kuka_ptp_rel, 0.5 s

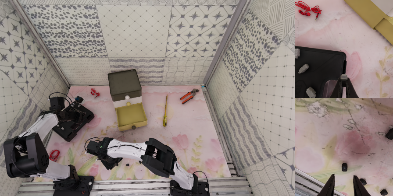R joints 76 125 99 -62 1 28, 104 102 46, 1 1 -100, 74 -67 0, 31. L joints 17 86 55 -29 24 33, 361 339 114, 55 -27 -79, -40 -92 4, 9. Camera -91 -79 908, 61 2 -79, 4 -100 1

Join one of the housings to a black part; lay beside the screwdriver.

R: PTP_REL {A1 -0.11, A2 0.92, A3 -2.37, A4 2.81, A5 -0.29, A6 -0.03}
R: GRIP(32.0)
L: PTP_REL {A1 0.00, A2 0.00, A3 0.09, A4 0.00, A5 0.00, A6 0.00}
L: GRIP(0.0)
